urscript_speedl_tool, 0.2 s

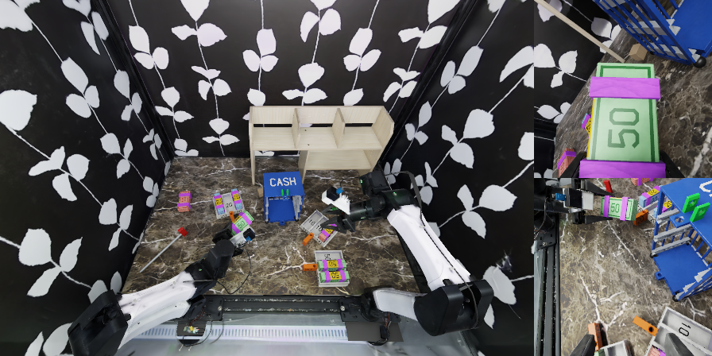R 200 647 361, -77 63 12, 25 13 96, 55. L -119 771 383, 17 33 93, 58 73 -37, 51. Camera 883, 1 77 64, 100 -1 0

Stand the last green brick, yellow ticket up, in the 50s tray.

speedl(in_tool([-0.047, 0.002, 0.063, 0.06, -0.34, -0.38]), a=5) # right
rq_move(101) # right
speedl(in_tool([0.093, 0.074, -0.006, -0.05, 0.27, 0.46]), a=5) # left
rq_move(159) # left
